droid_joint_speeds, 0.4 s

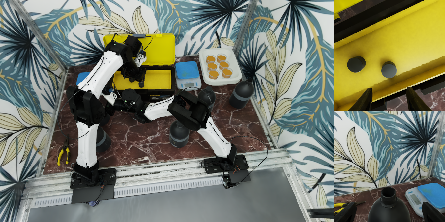R joints 57 130 83 50 -16 1, 302 258 197, 28 96 5, 96 -28 0, 90. L joints -29 126 129 -76 0 0, 428 71 173, 24 -14 -96, -48 -88 1, 46. Camera -181 -28 852, 51 -4 -86, -10 -99 -2

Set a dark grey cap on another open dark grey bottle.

[0.00, 0.00, 0.01, -0.02, 0.00, 0.01, 0.00, 0.00, 0.00, 0.00, 0.00, 0.01, 0.00, 0.48]
